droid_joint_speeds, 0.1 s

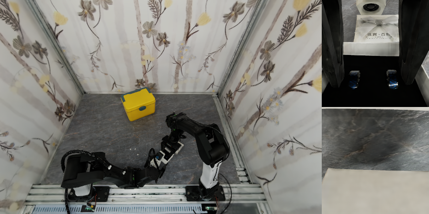R joints 26 105 70 -71 -34 59, 192 -100 72, -47 39 -80, -62 -79 -2, 46. L joints -80 104 35 34 -36 -22, 160 -75 43, 68 -57 -46, -65 -76 -1, 68. Camera -130 -58 888, 64 -1 -77, -1 -100 1

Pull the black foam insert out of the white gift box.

[-0.02, 0.03, 0.00, -0.01, -0.02, -0.02, 0.52, 0.00, 0.00, 0.00, 0.00, 0.00, 0.00, 0.33]
